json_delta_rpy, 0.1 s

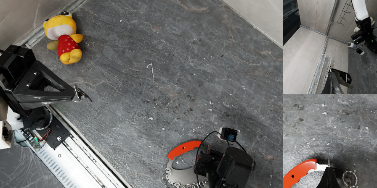R 300 -141 46, 47 29 -83, 48 -88 -4, 1. L 128 148 407, 50 -86 4, -29 -21 -93, 2. Camera 145 -2 750, 19 18 -97, 70 -71 0

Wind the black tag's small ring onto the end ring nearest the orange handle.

{"right": {"position": {"x": -3.3, "y": 5.4, "z": 8.4}, "rotation": {"roll": 0.3, "pitch": -1.5, "yaw": 1.8}, "grip": 0.00}, "left": {"grip": 0.00}}
